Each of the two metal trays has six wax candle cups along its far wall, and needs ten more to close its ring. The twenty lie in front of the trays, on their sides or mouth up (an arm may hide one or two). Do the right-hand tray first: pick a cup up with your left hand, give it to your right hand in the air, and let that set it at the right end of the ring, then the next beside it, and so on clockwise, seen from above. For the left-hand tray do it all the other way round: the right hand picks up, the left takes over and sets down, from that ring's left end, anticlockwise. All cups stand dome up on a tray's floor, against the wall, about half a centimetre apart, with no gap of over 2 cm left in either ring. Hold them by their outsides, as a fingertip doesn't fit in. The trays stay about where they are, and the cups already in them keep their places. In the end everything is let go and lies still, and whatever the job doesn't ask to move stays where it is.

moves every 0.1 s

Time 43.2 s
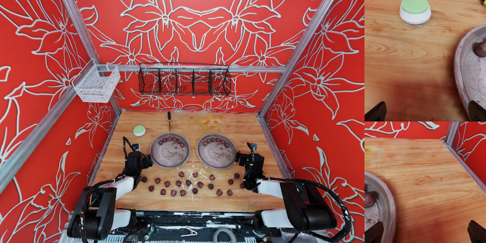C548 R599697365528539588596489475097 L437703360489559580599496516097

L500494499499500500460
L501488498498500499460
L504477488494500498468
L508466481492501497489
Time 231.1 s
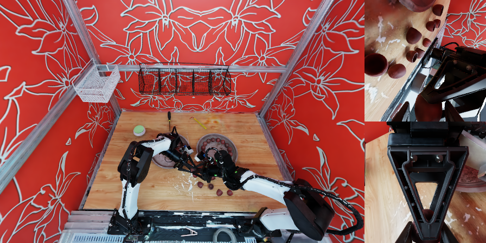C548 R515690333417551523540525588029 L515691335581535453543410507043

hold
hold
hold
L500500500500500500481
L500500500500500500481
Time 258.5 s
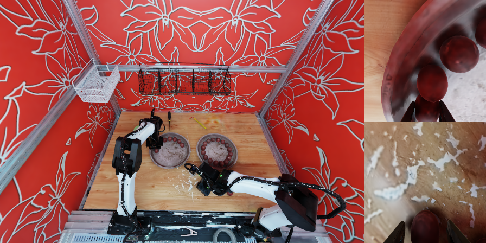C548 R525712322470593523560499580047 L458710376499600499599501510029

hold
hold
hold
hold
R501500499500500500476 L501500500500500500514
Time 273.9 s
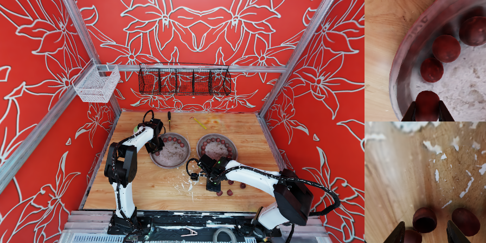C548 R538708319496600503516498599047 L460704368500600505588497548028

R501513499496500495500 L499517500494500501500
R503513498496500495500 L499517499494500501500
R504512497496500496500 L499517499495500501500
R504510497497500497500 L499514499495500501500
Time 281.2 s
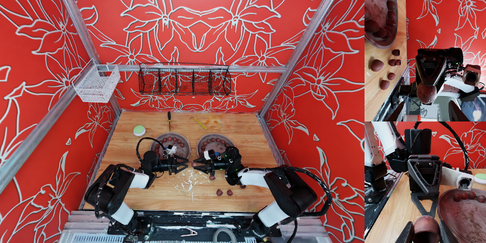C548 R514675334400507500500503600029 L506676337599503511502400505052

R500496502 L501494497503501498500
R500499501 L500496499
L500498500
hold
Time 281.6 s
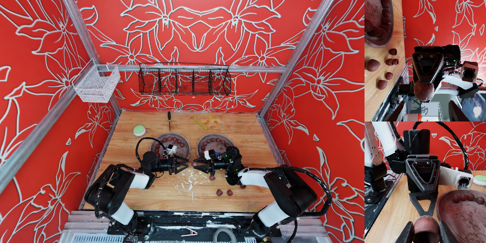C548 R514674334400506500500501600029 L507674336600501510500400502052

hold
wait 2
L506502501499502501500
L511503501499503501500
L513504502499504501500
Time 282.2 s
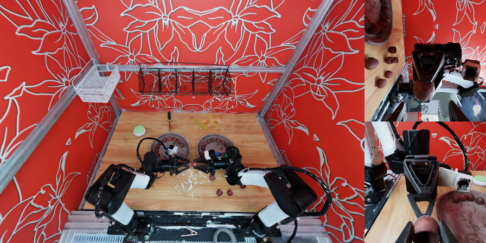C548 R514674334400506500500501600029 L508674335600501507501400503052

L513503504499503501500
L511502506500502501500
L511500505500502500500
L509501506
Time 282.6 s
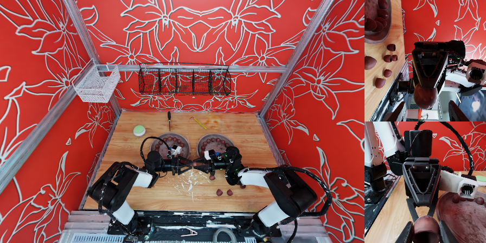C548 R514674334400506500500501600029 L512675334600501504501400503052

L509501506500502501490
L510499506501502500490
L509499506501502500494
L506502505
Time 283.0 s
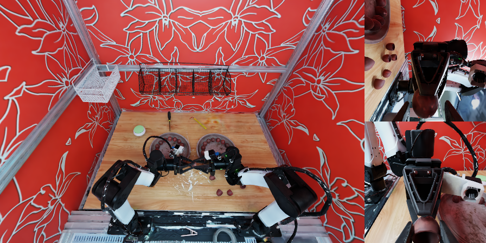C548 R514674334400507500500501600029 L514675335600501502501400503043

L503501505
L502499505
L502499505
L502499505
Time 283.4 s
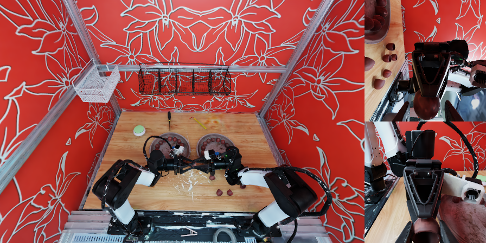C548 R514674334400506500500501600029 L514675335600501502501400503043

L502500505
L501501503
L500502501
hold
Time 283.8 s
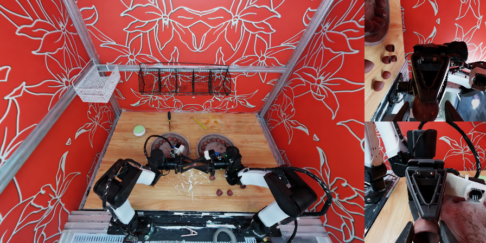C548 R514674334400506500500501600029 L515675336600501502501400503043

L500501500500500500481
L500501500500500500481
L500501500500500500490
L499500500501500500495
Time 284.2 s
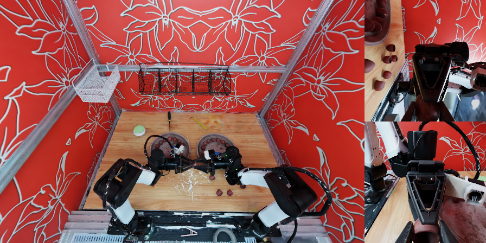C548 R514674334400506500500501600029 L515675336600501502501400503029

L500499500501500500495
hold
R500500500499500500523 L500499499501500500506
R500500500499500500523
R500500500500500500515
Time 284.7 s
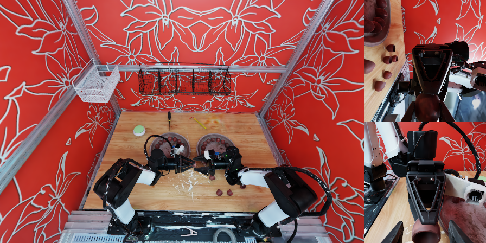C548 R514674334400506500500501600051 L515675336600501502501400502029

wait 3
R501500500 L499500500
hold
R507500500500502500500 L495500499499498500500
R512500501500504500500 L491500499499497500500
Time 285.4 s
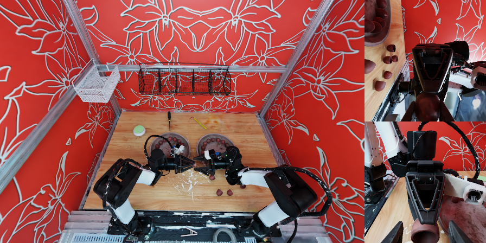C548 R515674335400506501501501600051 L514675336600502502502400502029

R517499500500505500500 L487499499499496501500
R518499497500505499500 L484497500499494502500
R513497496500502498500 L486496502497494505500
R509497495500500496500 L489496502496493508500
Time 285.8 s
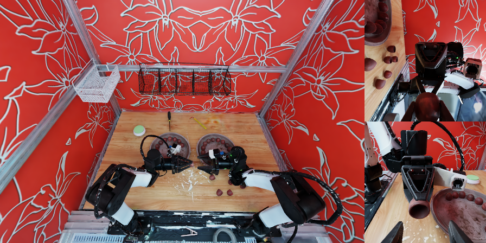C548 R520672335400507506506500600051 L511673335600503505503400502029

R506498495501498493500 L488501505493492512500
R506496496502496491500 L486506510491491516500
R507497496504494489490 L480511516489489519500
R509502493503493487490 L475516518487488521500
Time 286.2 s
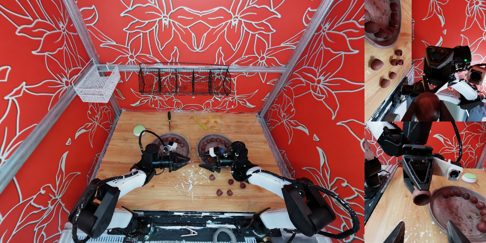C548 R521669337401514505505495600045 L506670338598516513515401507029

R512511490502492486494 L469523518485488523500
R514516487501491485500 L465527518484488525500
R517520486502490484500 L461530518484488525500
R519521485502489483500 L459530516485489525500
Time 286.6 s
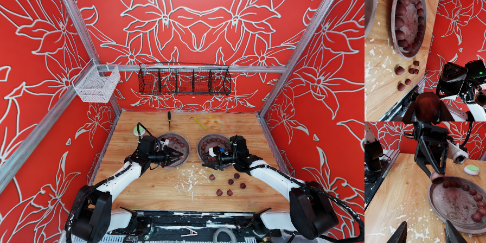C548 R525670337404529501498489599042 L496673346590537523533408520029

R522526484503488481500 L458533514485490525500
R524533484502488479500 L458535514484490526500
R525538483502488478500 L459535513484490526500
R526538483503487478500 L459533512484490525500
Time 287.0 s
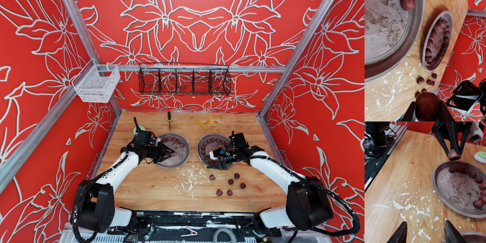C548 R531677336412547496487484598042 L485679353576559527550420535029

R525536484503487478500 L461532510485489525500
R524533485504487478500 L463531509485489525500
R521531486504488479500 L466529508485489525500
R519530487504489479500 L467528508485488525500
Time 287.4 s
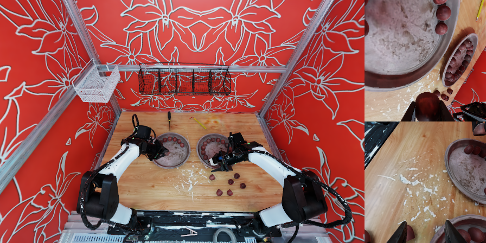C548 R537685335423563492475481595042 L477685357561575526560435546029

R516529489503489480500 L469526506485487525500
R514528490503489480500 L472526504485487525500
R510527490503489480500 L475525502485486525500
R508526490503490481500 L479524499485486525500
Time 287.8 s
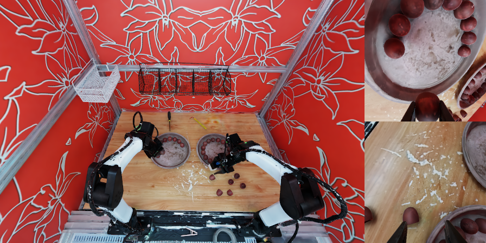C548 R542693334439579491462481590042 L470691361537590523568457559029

R506519491501492486500 L484518496488488519500
R505517492500494488500 L485516495489488517500
R504515493500494489500 L486515495489488516500
R502515492500494490500 L488515496489489516500
